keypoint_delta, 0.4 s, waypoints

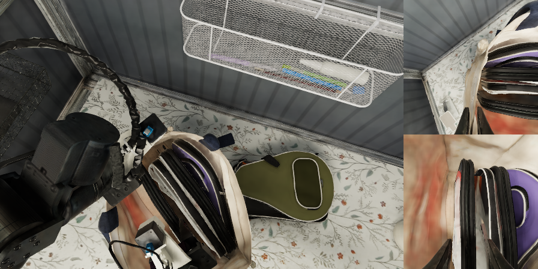R -41 532 30, -28 57 77, 83 -25 49, 41. L -113 441 157, 25 76 60, 64 34 -69, 8. Camera 779, 2 92 40, 100 -3 0

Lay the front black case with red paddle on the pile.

R486540531486500491493504499 L501499500495496507505501496
